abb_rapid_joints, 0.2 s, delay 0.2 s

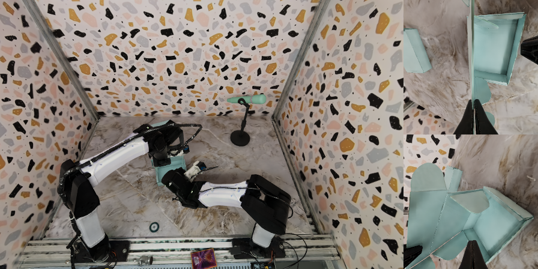R joints 63 96 52 3 39 98, 284 16 121, 84 22 -50, -35 -48 -80, 0. L joints -42 106 98 -71 -17 37, 321 87 170, 33 9 -94, -92 -21 -35, 1. Camera -142 -67 858, 66 -3 -75, -2 -100 1
T_ROB_R: MoveAbsJ [62.9,95.9,51.8,3.1,39.3,97.7], vmax, fine, tool0;
T_ROB_R: g_MoveTo 0.0;
T_ROB_L: MoveAbsJ [-41.6,105.8,97.7,-70.9,-17.0,37.3], vmax, fine, tool0;
T_ROB_L: g_MoveTo 1.2;

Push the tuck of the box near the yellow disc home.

T_ROB_R: MoveAbsJ [64.6,100.3,53.9,1.6,45.8,100.1], vmax, fine, tool0;
T_ROB_L: g_MoveTo 0.0;
